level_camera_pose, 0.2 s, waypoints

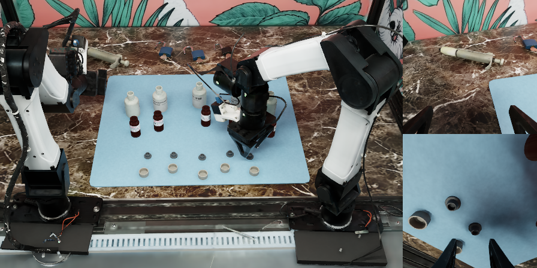R 119 822 746, 2 100 -2, 70 0 71, 39. L -310 783 979, 3 42 91, 99 9 -7, 92. Camera 862, 0 72 69, 100 0 0
R530706437502600498570500571039 L422696495503542591599509493092

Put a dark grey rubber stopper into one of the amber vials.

R530711437501600499569500572038
